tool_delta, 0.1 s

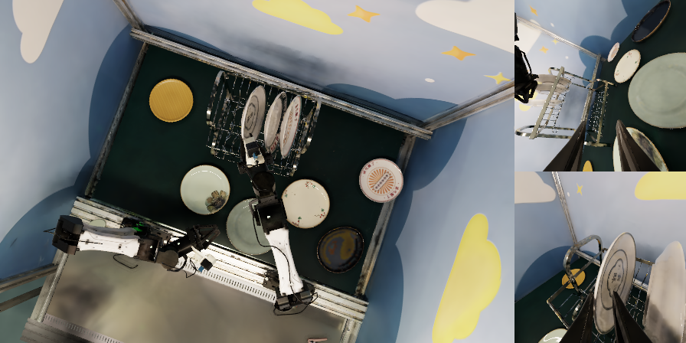R -33 1052 170, -32 24 92, 95 4 32, 26. L -149 1248 -116, 89 18 43, 4 89 -45, 42. Camera 1457, 0 100 7, 100 0 0

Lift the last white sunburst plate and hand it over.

R473500501498489502501 L494511500497498502501
